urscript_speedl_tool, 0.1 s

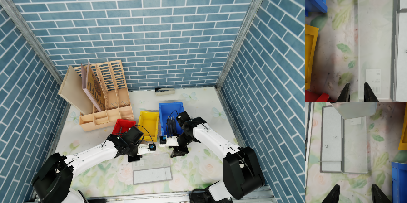R 83 790 285, -49 85 -18, -9 16 98, 45. L -79 826 284, 34 93 12, 10 10 -99, 18. Camera 888, -2 79 62, 100 2 0

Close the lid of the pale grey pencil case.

speedl(in_tool([0.000, 0.000, 0.000, 0.00, 0.00, 0.00]), a=5) # right
rq_move(121) # right
speedl(in_tool([-0.009, -0.002, 0.062, 0.04, 0.04, 0.03]), a=5) # left
rq_move(201) # left
